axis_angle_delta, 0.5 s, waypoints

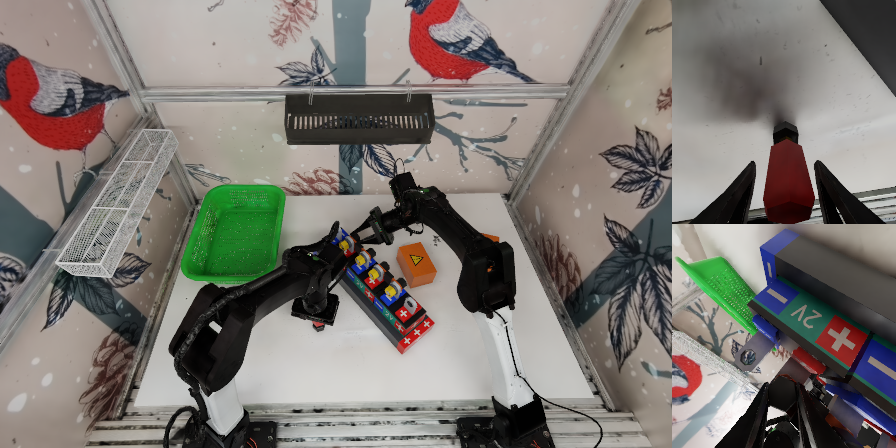R 459 5 142, -7 84 -53, -62 -46 -64, 25. L 261 116 61, 2 -1 -100, -26 -97 1, 56. Camera -111 72 887, 64 -1 -77, -2 -100 0

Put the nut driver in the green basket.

right position: 0.0 0.0 0.0; gripper: 0.0
left position: 0.3 -0.2 -1.8; rotation: 0.65 0.75 -0.12 0.7; gripper: 5.6
